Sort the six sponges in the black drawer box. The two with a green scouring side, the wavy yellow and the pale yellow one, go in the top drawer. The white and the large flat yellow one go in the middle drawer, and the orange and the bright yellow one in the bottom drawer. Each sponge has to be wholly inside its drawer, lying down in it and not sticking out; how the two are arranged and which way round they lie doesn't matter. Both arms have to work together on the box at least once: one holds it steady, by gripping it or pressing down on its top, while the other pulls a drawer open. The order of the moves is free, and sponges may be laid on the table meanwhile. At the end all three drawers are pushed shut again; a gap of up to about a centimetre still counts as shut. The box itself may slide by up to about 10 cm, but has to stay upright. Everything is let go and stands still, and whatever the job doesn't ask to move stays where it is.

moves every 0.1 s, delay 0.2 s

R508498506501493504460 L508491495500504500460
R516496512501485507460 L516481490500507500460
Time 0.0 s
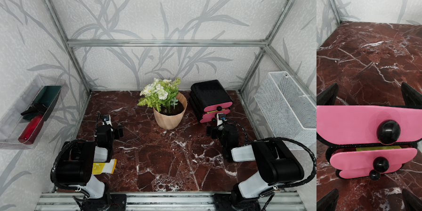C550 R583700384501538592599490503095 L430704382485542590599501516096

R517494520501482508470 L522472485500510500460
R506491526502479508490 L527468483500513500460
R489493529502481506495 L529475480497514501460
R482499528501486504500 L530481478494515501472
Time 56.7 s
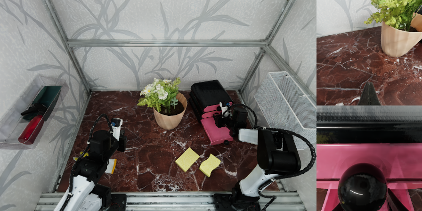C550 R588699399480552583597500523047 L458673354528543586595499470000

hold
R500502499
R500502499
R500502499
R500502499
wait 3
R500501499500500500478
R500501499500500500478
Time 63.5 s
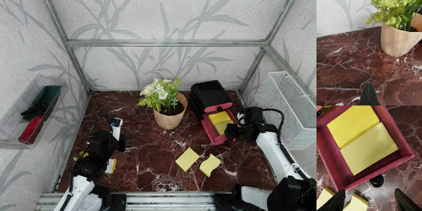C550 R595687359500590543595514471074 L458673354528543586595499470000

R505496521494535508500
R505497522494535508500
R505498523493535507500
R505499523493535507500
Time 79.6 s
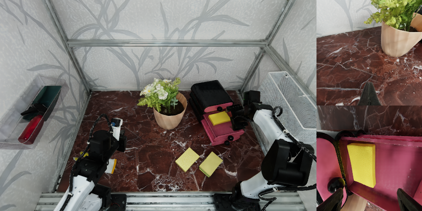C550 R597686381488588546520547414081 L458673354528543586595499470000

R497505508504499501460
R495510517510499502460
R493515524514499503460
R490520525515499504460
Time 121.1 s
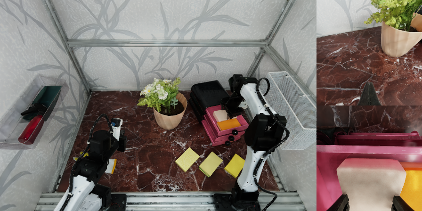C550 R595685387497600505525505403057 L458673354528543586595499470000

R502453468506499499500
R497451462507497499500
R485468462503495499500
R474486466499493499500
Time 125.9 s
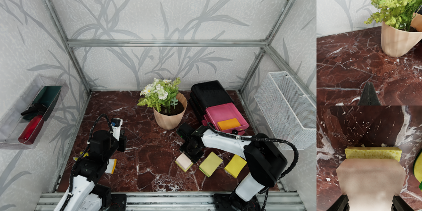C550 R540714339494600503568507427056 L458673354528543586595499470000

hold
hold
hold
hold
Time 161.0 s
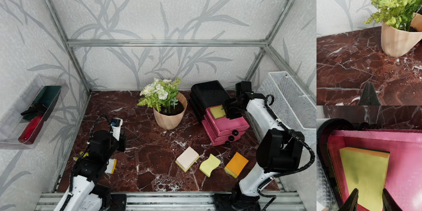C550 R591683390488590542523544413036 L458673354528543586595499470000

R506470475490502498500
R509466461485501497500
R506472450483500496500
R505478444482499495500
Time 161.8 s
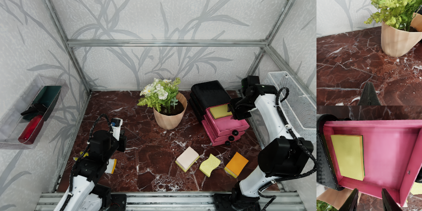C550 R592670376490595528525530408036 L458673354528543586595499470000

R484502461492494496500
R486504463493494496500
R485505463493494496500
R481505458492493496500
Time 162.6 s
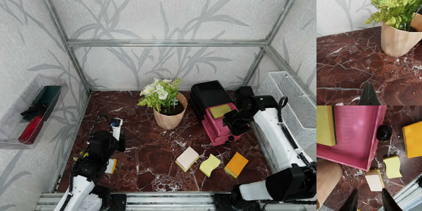C550 R580668352491598519541521411036 L458673354528543586595499470000

R488504465493497496500
R490510466493497495500
R490518466492496494500
R487524462491494494500
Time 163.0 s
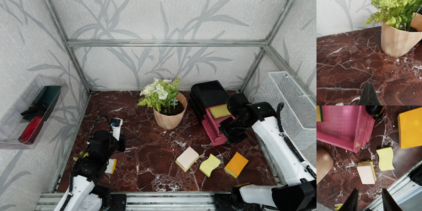C550 R573668341491598516549519415036 L458673354528543586595499470000

R491531472492494494500
R498538484493495494500
R502544495495496494500
R501533501497496495500
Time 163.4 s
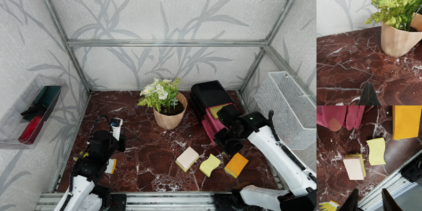C550 R569676331492599508557511419036 L458673354528543586595499470000

R500532504498494496500
R500535505499493496500
R501543502497492496500
R501536502497493496500
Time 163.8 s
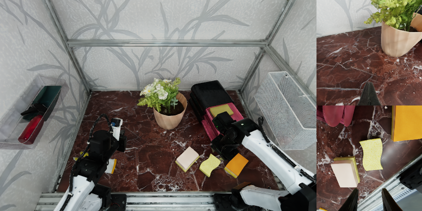C550 R569687329494600504560507421036 L458673354528543586595499470000

R500529505498494496500
R500525506499496497500
R501524503498497497500
R502522501498497496500
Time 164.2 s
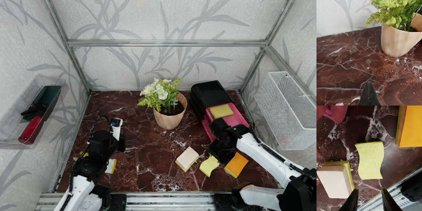C550 R569698329496600502565504424036 L458673354528543586595499470000

R502518501498498497500
R503515500498498497500
R503514499498498496500
R503514498497499496500
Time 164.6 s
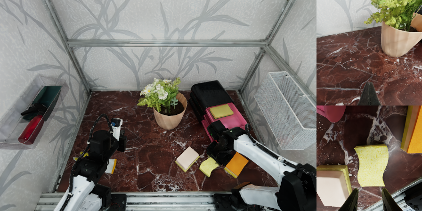C550 R568704330495600502567504426036 L458673354528543586595499470000

R504514498497499496500
R504514498497499496500
R504511497497499496500
R504508497497499496500
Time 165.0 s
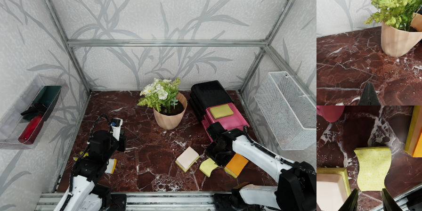C550 R568707331495600502568505426036 L458673354528543586595499470000

R504506497496499496500
R504505496496500496500
R505505495496500496500
R505504496496500496500
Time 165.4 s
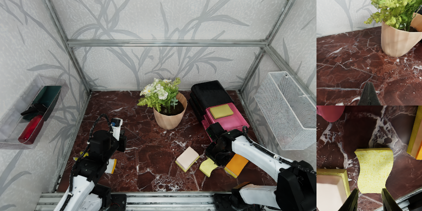C550 R568708331495600503568505427036 L458673354528543586595499470000

R504504496497500496500
R503502496497500497500
R502500497
R501499498
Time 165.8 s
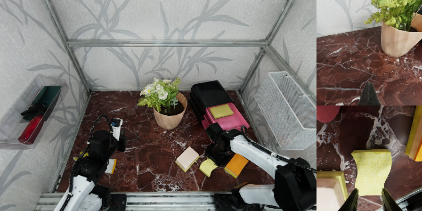C550 R569709331498600500568502427036 L458673354528543586595499470000

hold
hold
hold
R499499502
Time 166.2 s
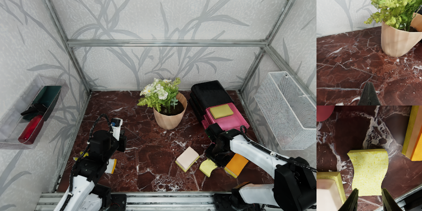C550 R569709330499600499568500427036 L458673354528543586595499470000

R499499502
R499499502
R499499502
R499499502
R499499502
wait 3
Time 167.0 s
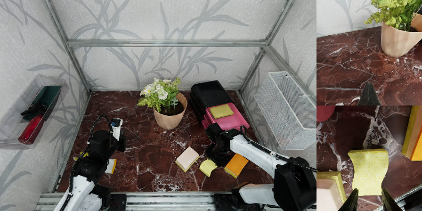C550 R569709330499600499568500427036 L458673354528543586595499470000

hold
R499503500501500500540
R498506500501500500540
R498510499501500500530
R499513498500500500510
R500515496499500500505
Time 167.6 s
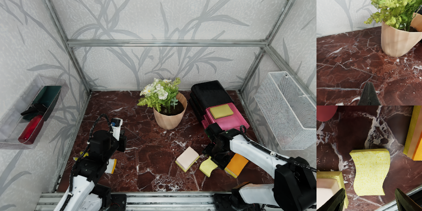C550 R569709330499600500568501427077 L458673354528543586595499470000

R500516495
R500517496
R500518496
R500515496
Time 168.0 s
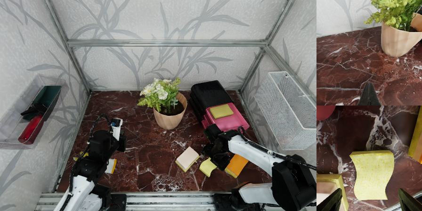C550 R568712331499600500568501427084 L458673354528543586595499470000

R500514496
R500513497
R501514496
R501514495
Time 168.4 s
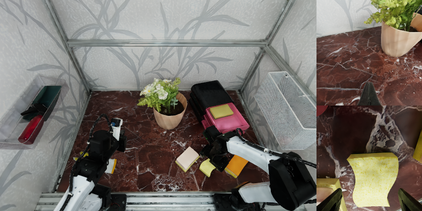C550 R568715331498600500568501427084 L458673354528543586595499470000

R501514495
R501515495
R501512495
R501509495
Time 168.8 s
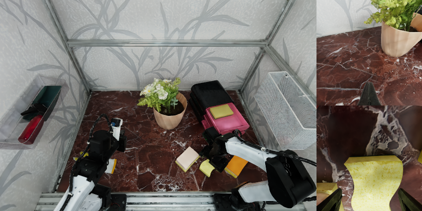C550 R568718331498600500568501427084 L458673354528543586595499470000

R501506495
R501506495
R502506494
R502505494
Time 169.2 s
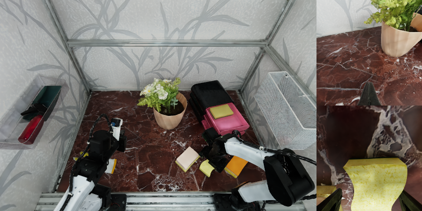C550 R568719331498600501568502427084 L458673354528543586595499470000

R501503496
hold
hold
hold
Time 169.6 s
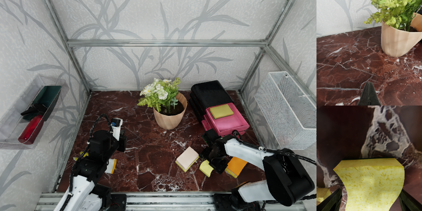C550 R568721330499600499568500427084 L458673354528543586595499470000

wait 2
R500500499500500500460
R500500500500500500460
R500499500500500500477
R500499500500500500494
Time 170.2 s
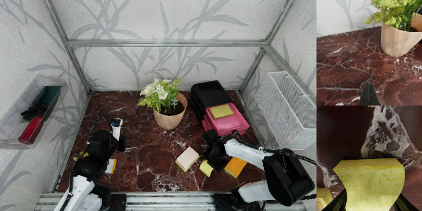C550 R568721329499600499568500427057 L458673354528543586595499470000

R500499500500500500495
R500499500500500500495
R500499500500500500505
R500485500
R499471501
R499458502
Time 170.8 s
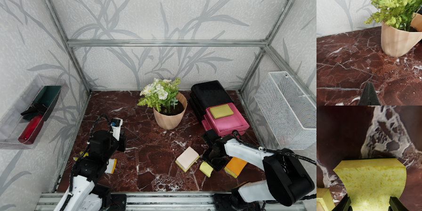C550 R568721329499600499568500427047 L458673354528543586595499470000

R498450503
R500442499501504500500
R503436494500507500500
R504430493500510500500
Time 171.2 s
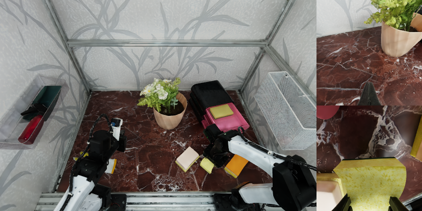C550 R567711331498600502569503427047 L458673354528543586595499470000

R505428491500512500500
R507430492499513500500
R509431494499514500500
R517449505498514500500
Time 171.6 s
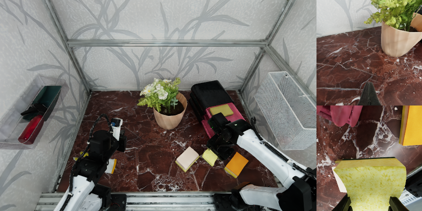C550 R567687333495600507562508422047 L458673354528543586595499470000

R523467516497513499500
R526485521495512498500
R524493527496508498500
R522494533499506499500
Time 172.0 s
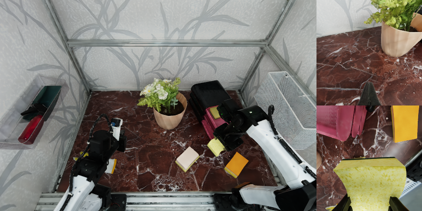C550 R571671337495600509549510413047 L458673354528543586595499470000

R522494536500505499500
R523495538501505500500
R523496540502505500500
R523496539502505500500
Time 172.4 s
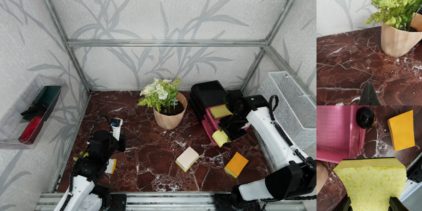C550 R578671347497600505540506409047 L458673354528543586595499470000

R523496541502505499500
R523496542502505499500
R524496540502505499500
R525501538500505499500
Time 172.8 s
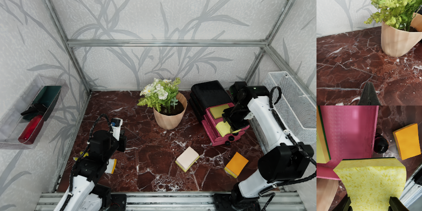C550 R585671359498600505533506406047 L458673354528543586595499470000

R525506537499506499500
R519507528498504499500
R512516516496502499500
R507520506494500500500
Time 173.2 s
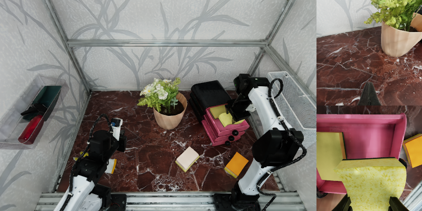C550 R592672372498600506526506404047 L458673354528543586595499470000

R505517503495500499500
R505520502496500499500
R505522502
R505521502
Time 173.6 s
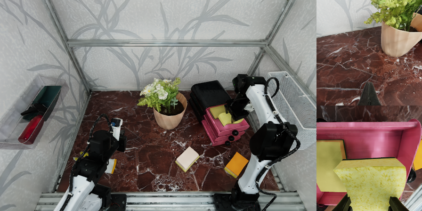C550 R593677374498600501525501403047 L458673354528543586595499470000

R505517504
R505511506
R505508507
R505508507
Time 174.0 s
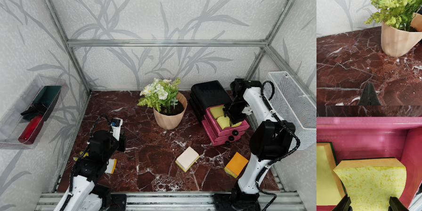C550 R593683373498600498525498403047 L458673354528543586595499470000

R505509506
R504510505
R504509505
R504507504
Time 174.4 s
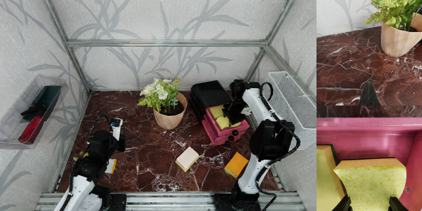C550 R593685374498600499525499403047 L458673354528543586595499470000

R504505504
R504504503
R504504502
R504504502
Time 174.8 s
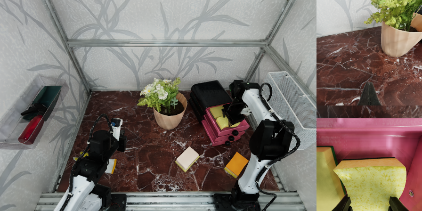C550 R593686375498600500525500403047 L458673354528543586595499470000

R504504502
R504504501
R504504501
R504503500
R503501500
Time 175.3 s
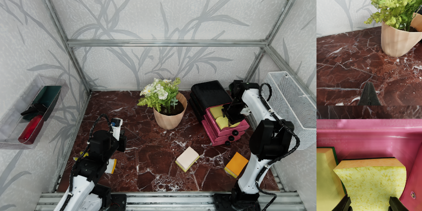C550 R594686376498600500525500403047 L458673354528543586595499470000

hold
hold
hold
hold
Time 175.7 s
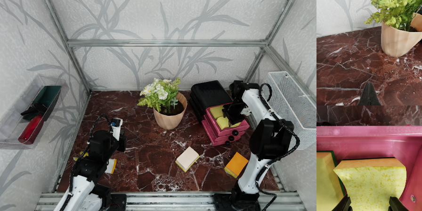C550 R594687376499600500525500403047 L458673354528543586595499470000

R500500500500500501525
R500500500500500501525
R499500500500500501516
hold
hold
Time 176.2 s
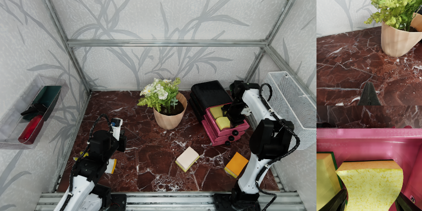C550 R595687376499600500525500403071 L458673354528543586595499470000

hold
R498488500
R498476499
R500461496503500500500
R501451492505500500500
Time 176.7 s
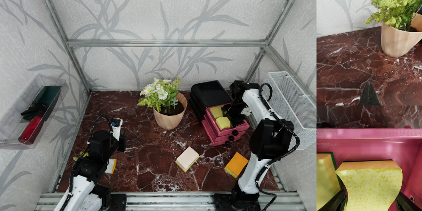C550 R595686376499600499525499403072 L458673354528543586595499470000

R502459484506500501500
R502467480507500502500
R503473479507500502500
R502480481507500502500
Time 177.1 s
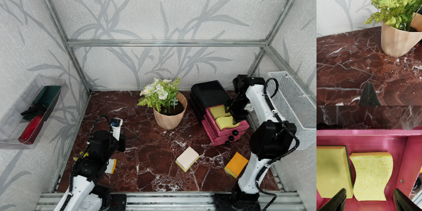C550 R595677375499600503525503403072 L458673354528543586595499470000

R501485486506499502500
R500488489506499502500
R500486492507499502500
R500485493508500502500
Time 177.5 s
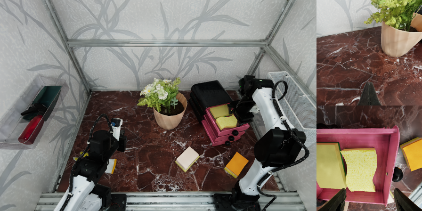C550 R596673370497600506524506403072 L458673354528543586595499470000

R500485494508500502500
R500487496507500501500
R500489499506499501500
R499491500505499500500
